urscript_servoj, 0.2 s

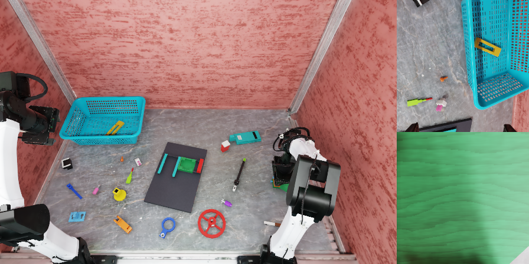R joints -17 107 73 -58 -3 79, 312 -395 43, -3 4 -100, -99 10 3, 41. L joints 14 92 120 -88 1 -74, 325 382 334, 47 11 -88, 88 -7 46, 61. Camera -123 -66 882, 63 -1 -78, 0 -100 1
servoj([-0.3015, 1.8644, 1.2727, -1.0126, -0.0485, 1.3800]) # right
rq_move(146) # right
servoj([0.2522, 1.6051, 2.0903, -1.5441, 0.0135, -1.2978]) # left
rq_move(92) # left

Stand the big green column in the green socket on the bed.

servoj([-0.3009, 1.8510, 1.2889, -1.0432, -0.0490, 1.3823]) # right
rq_move(255) # right
rq_move(94) # left
